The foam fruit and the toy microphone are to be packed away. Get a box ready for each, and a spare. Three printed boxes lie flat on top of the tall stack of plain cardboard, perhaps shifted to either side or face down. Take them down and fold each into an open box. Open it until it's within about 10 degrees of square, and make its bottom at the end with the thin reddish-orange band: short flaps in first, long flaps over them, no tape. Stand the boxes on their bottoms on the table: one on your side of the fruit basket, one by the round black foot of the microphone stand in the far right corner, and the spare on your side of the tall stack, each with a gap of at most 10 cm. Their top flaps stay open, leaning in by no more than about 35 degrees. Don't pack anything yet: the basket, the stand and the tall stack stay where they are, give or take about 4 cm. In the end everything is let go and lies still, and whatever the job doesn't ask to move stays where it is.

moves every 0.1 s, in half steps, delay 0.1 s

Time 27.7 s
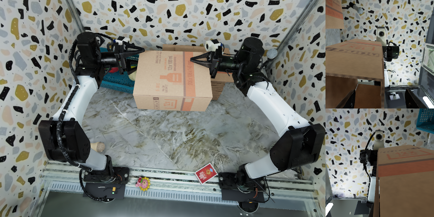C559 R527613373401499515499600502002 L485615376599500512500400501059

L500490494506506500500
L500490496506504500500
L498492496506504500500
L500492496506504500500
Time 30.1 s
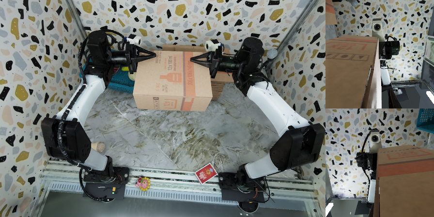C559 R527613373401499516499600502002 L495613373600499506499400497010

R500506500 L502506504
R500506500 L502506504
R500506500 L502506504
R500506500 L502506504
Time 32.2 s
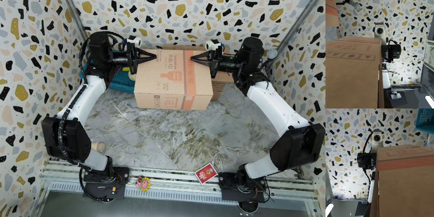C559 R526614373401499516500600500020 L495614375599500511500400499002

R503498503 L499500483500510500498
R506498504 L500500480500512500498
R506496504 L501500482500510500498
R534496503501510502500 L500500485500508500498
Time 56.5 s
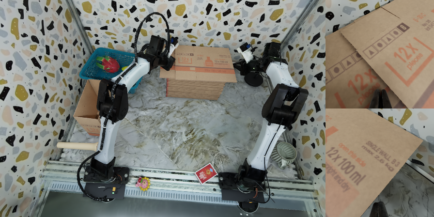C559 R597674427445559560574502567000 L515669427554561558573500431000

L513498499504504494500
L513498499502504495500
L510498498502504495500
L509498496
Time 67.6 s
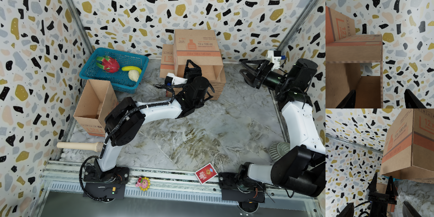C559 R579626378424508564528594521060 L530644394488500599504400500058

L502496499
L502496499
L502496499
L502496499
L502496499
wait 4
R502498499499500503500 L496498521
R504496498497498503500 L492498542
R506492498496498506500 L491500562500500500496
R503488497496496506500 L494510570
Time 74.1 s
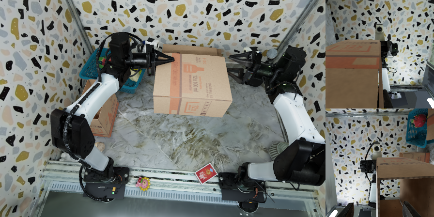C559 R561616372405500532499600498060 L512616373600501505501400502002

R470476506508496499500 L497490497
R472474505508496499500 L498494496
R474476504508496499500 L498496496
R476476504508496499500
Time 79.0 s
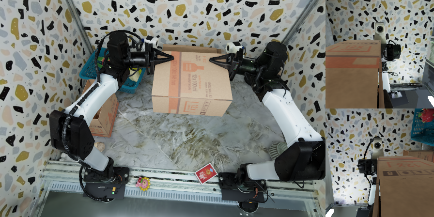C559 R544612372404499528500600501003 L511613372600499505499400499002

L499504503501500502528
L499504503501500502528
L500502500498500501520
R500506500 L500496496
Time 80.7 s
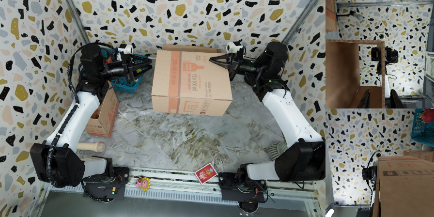C559 R544612372404499528500600502003 L491614365596500526500400499020

L489522418
L492522412496498500494
L493522412496498500494
L493528416492498501500
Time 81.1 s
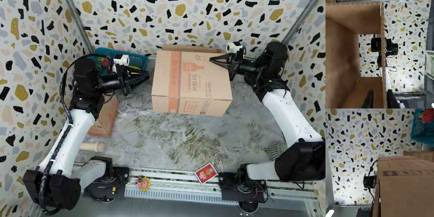C559 R544612372404499528500600502003 L489615352596499528500400497012

L495532415489500500500
L496532417489500500500
L495536420489500500500
L497536419489498500489
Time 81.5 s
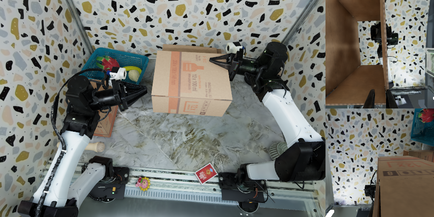C559 R544612372404499528500600501003 L488616337596498527499400495011

L499536420487498501489
L500536428487498501500
L530532462486496502500
L560534492484494502500
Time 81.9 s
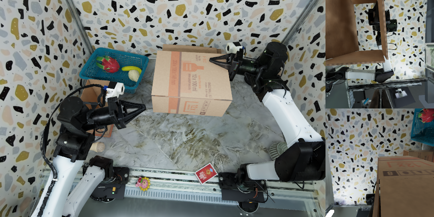C559 R544612372404499528500600501003 L488617321597496525498400493000

L555530512486492504500
L535526563491482504500
L515520602494476502500
L511512584497484499500
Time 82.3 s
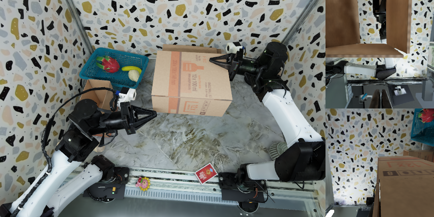C559 R544612372404499528500600501003 L497620321597500523500400500000

L519504572503494497500
L525496561510500494500
L523492555512500493500
L538498540510500494500
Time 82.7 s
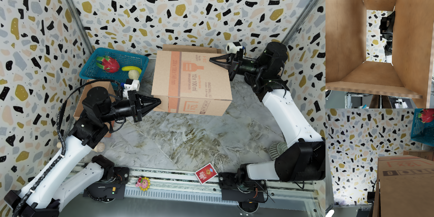C559 R544612372404499528500600501003 L500624334596504529503400504000

L553496517512502493500
L539486501514502492500
L520484502512498493500
L480484524510496494500
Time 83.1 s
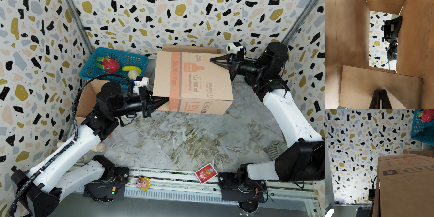C559 R544612372404499528500600501003 L507626339596504527503400504000

R496498502 L454484536508500494500
R496498502 L436484549507500495500
L455484527507506495500
L471478523509512496500
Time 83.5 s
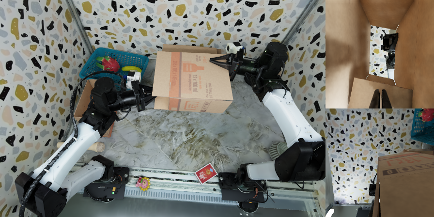C559 R544613372404499528500600501003 L499627347594504534502400505000

L477472533513516495500
L470472554513512495500
L474474563514510496500
L484474561514512496500
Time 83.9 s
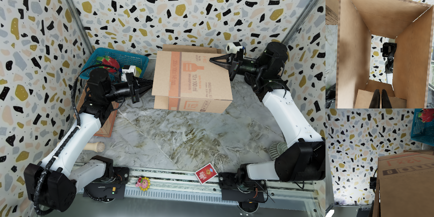C559 R544613372404499528500600501003 L494627357594504533501400507000

L488472564516510498500
L492474542516508498500
L492478544516508498500
L494476552514508498500
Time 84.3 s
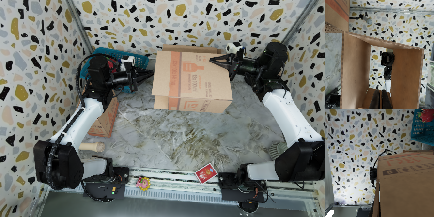C559 R544613372404499528500600501003 L492627368595503531501400507000

L490478574514506498500
L492484553513504499500
L497486549513504499500
L503484553513506499500
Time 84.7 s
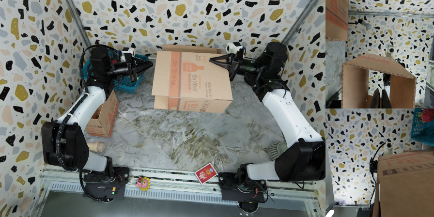C559 R544613372404499528500600501003 L491626380595502530500400506000

L503482575513504499500
L502490556510504498500
L528492530508502499500
L557488507508504499500
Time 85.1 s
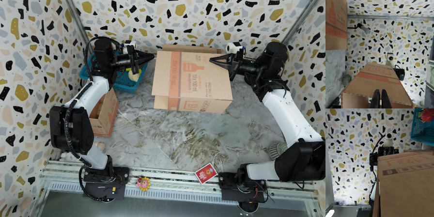C559 R544613372404499528500600501003 L492626390596501530500400505000

L551480503508502499500
L543484473508502499500
L521488448506496500500
L510490450506496500500
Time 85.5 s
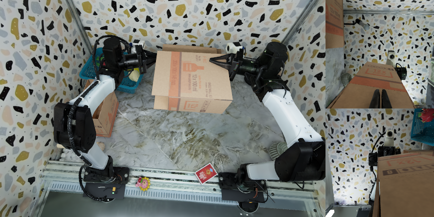C559 R544613372404499528500600501003 L501626389596501526500400504000

L512486430506498500500
L516486420508500499500
L515498422
L533502439
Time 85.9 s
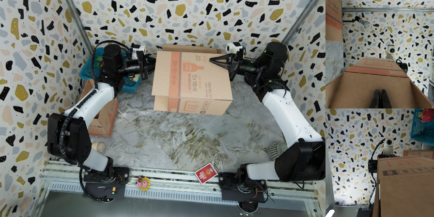C559 R544613372404499528500600501003 L503625379596501527500400502000

L550504458
L540508477
L518506490502494499500
L474508489504494498500
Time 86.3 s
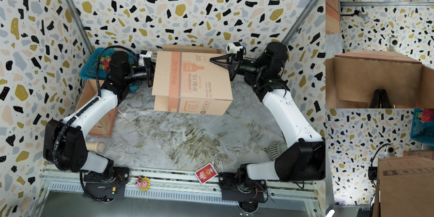C559 R544613372404499528500600501003 L509626373596502527501400502000

L445518482
L422524474
L437508479507502497500
L445508471509506496500
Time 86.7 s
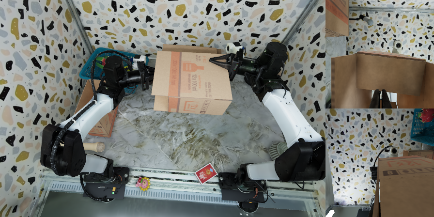C559 R544613372404499528500600501003 L501631373595503532502400505000

L445518467509510496500
L439530463507510497500
L456546468508508499500
L486560467510508498500
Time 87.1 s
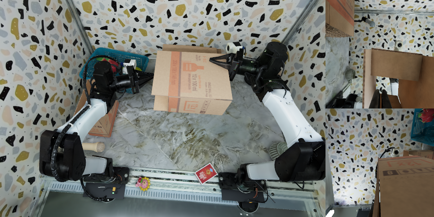C559 R544612372404499528500600501003 L491636371595502532500400505000

L504572468510508498500
L534556473510508498500
L563532480513506499500
L557508485513504499500
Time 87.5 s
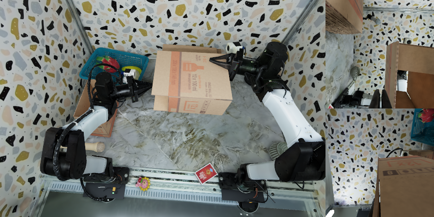C559 R544612372404499528500600501003 L493647368596502529500400505000

L536468494510498498500
L519438503506494498500
L526408504506494498500
L538382497506496498500
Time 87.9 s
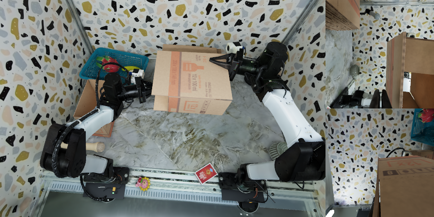C559 R544612372404499528500600501003 L500644367596501527501400503000

L494388490
L444404491
L414414491
L417414487494502500500
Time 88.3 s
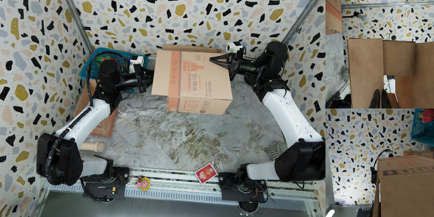C559 R544612372404499528500600501003 L498626368595499530499400498000

L461402473494508500500
L490390465494510500500
L536424466492510501500
L566464470492508501500
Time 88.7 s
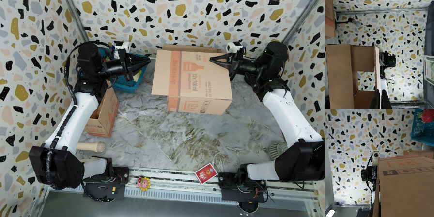C559 R544612372404499528500600501003 L491608367595498531499400496000

L558508482487506501500
L535548501488498503500
L514570512492492501500
L509568511494494500500
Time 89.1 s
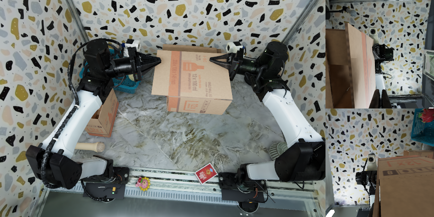C559 R544612372404499528500600501003 L500607363597500526500400499000

L519568503
L526552496507498497500
L527548493507498497500
L496526495507498497500
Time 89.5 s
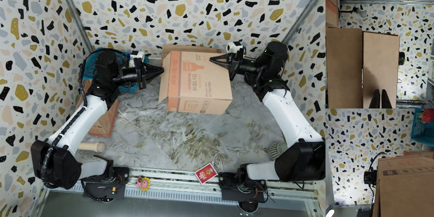C559 R544612372404499529500600501003 L503621364596503527502400504000

L470500500509496496500
L457488496509498496500
L459488489509500496500
L468490481507504497500
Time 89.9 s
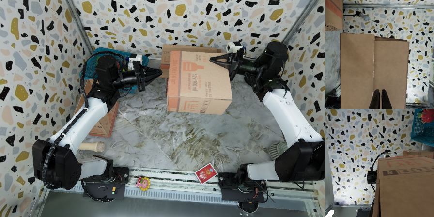C559 R544612372404499529500600501003 L500623365595502530501400504000

L474494480506506498500
L478496483504506498500
L480498482504506498500
L482500482504506498500
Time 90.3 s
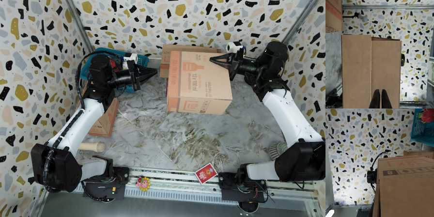C559 R544612372404499529500600501003 L495622365595501530500400502000

L482500482504504498500
L486500482
L491500484
L496500484
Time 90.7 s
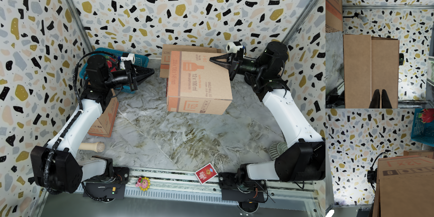C559 R544612372404499529500600501003 L493622365595501530500400502000

L496502486
L496502486
L495502487
L495500489
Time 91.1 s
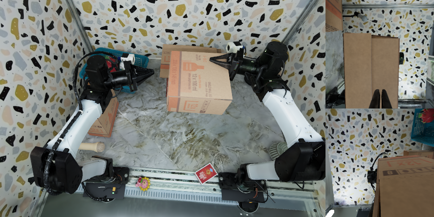C559 R544612372404499529500600501003 L493622364596501529500400502000

L498498494
hold
hold
hold
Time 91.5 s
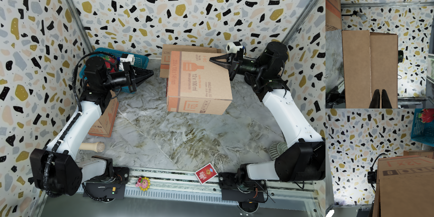C559 R544612372404499529500600501003 L493622363596500528500400500000

hold
R494524502498500484499 L486502512509494511500
R489546505498500468499 L471504523518488523500
R483560507496500454499 L459504532526484532500
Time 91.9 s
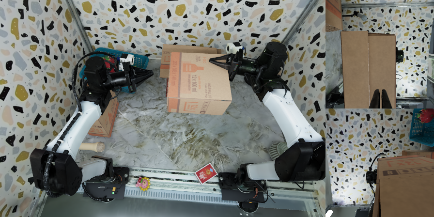C559 R544613372404500528501600502003 L492622363596500529500400500000

R479572507494500448499 L457500537533484538500
R482590503489500444499 L456510540534482540500
R484600498486500441499 L456524544530480542500
R488598496488500440499 L454528545528480542500
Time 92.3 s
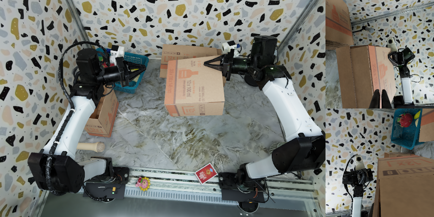C559 R541620374407520529522597503003 L485620368592508538515402484000

R489590494490498439499 L454522545531480543500
R491584493491498441499 L454518545534480544500
R492580497491500441499 L454516545534480544500
R492578497491500443499 L464522554532482545500
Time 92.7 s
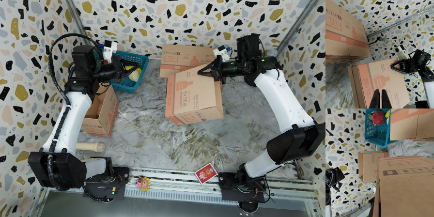C559 R537633375416547527549587499003 L478623374585518549535410472000

R493576499493500442499 L472528562532484545500
R496572500493500442499 L490538574529490549500
R496570502493502442499 L503544581526498552500
R503548501495502457499 L509530563520500542500
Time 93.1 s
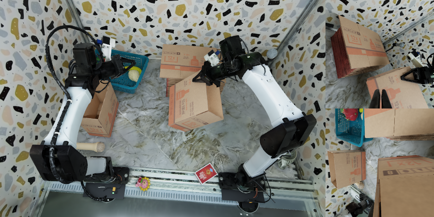C559 R534645375432569525571570498003 L473627381577526559554424464000

R504546498495502461499 L516532558519504540500
R506542498495502461499 L520534559519504540500
R502538499495502463499 L522532562518504538500
R497544497495502461499 L524540568516504539500
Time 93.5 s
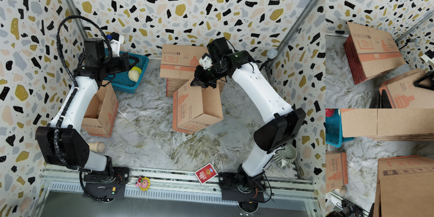C559 R533654376451584524586551498003 L476634392572536560567440456000

R498548496494502459499 L523542571517504541500
R501542497495502461499 L521534567518504538500
R501542497495502461499 L524538568519504540500
R503542497494504459499 L525540570520504542500
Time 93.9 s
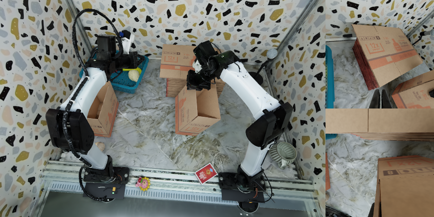C559 R531661376466591523594535499003 L481641402567544560574454451000

R504538494494504464499 L524534568518504538500
R504536494494504464499 L525538570517504541500
R508534492494506466499 L524542572517504541500
R508528494493506468499 L521538567516504539500
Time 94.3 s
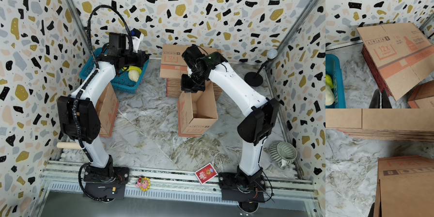C559 R529667376481596521598520500003 L485647412560550562579471446000

R510526492494506470499 L524544568514504540500
R509526490494506470499 L524548568515504541500
R511524489495506472499 L525542565514504540500
R511522489495506478499 L524544557510504530500
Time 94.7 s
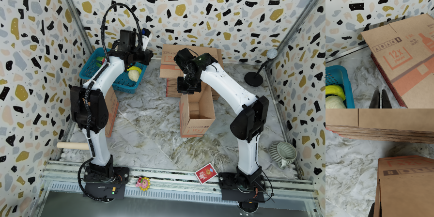C559 R528672377492597521600508500003 L489654423553555564581489443000

R515518489494506485499 L520542548506502519500
R515514489495506487499 L515538541503500512500
R515516489494504490499 L515530537504500509500
R514520488494504490499 L518520534505500507500
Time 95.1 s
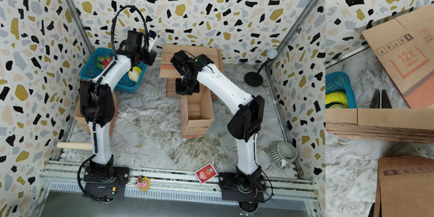C559 R527673377496598522600504500003 L491661429549559564581496442000

R514520488494504490499 L519512531506502504500
R514520488494504490499 L519506529506502504500
R512514488494504492499 L516502524508500503500
R511518489494504492499 L514500518506500504500
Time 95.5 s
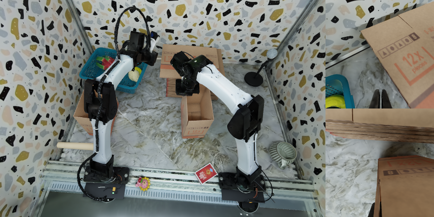C559 R528675377497598521600503500003 L493664432548560564581497442000

R512522488494504492499 L512498512506502504500
R512526488494504492499 L512500512
R512524488495504493499 L510500513
R511514489495504493499 L510500513
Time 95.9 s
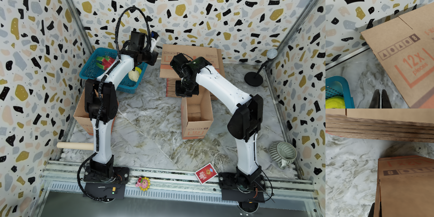C559 R528677377498598521600502500003 L493664432548560564581498442000

R509504490498504494499 L508500510
R511504489496504495499 L506500504
R511504489496504495499 L503498503
R510504487496504495499 L499498503
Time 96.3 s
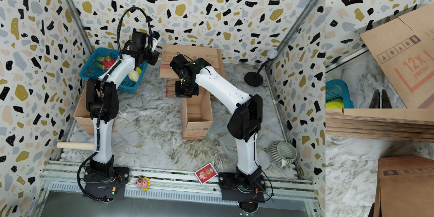C559 R528678377498598521600502500003 L494665434548559565581500441000

R510504487496504495499 L499498503
R510504487496504495499
R511504489496504495499
R511502491496504495499
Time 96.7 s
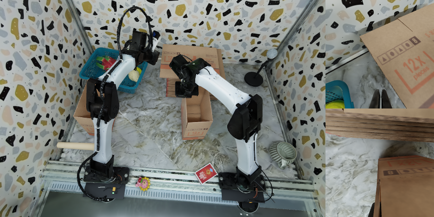C559 R528678377499598521600502499003 L494664434548559565581500441000

R510502492496502495499
R508502492
R506502493
R506502493
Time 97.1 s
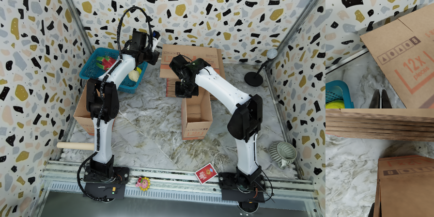C559 R528678376499598521600501498003 L494664434548559565581500441000

R507502495
R507502495
R507502495
R504502494
R504502494
R504502494
R505502496
R505502496
R505502496
R504502494
R502502495
R502502495
R505500496
R503502497
hold
